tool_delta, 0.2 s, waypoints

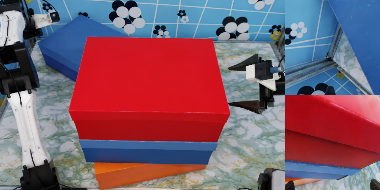R 236 503 460, -89 38 27, 8 -45 89, 90. L -420 633 892, -1 70 71, 29 68 -67, 0. Camera 791, 0 76 65, 100 0 0

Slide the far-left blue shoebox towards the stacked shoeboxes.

R500500500499500501499 L500501502500500500500
